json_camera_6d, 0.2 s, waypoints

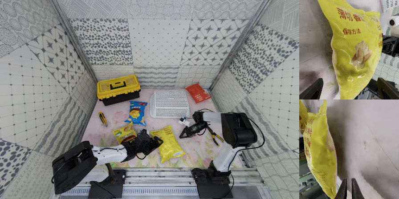R 229 271 770, -73 60 31, 59 33 74, 7. L 50 305 710, 73 19 66, 59 -67 -46, 91. Camera 799, 0 -63 -78
{"right": {"position": [0.229, 0.271, 0.770], "rotation": [-0.341, -0.725, 0.598, 0.586, 0.333, 0.738], "gripper": 0.007}, "left": {"position": [0.050, 0.305, 0.710], "rotation": [-0.350, -0.722, 0.597, 0.588, -0.666, -0.460], "gripper": 0.091}}

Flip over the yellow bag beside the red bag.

{"right": {"position": [0.221, 0.280, 0.774], "rotation": [-0.341, -0.718, 0.607, 0.587, 0.341, 0.734], "gripper": 0.006}, "left": {"position": [0.078, 0.296, 0.717], "rotation": [-0.352, -0.724, 0.593, 0.568, -0.669, -0.480], "gripper": 0.092}}
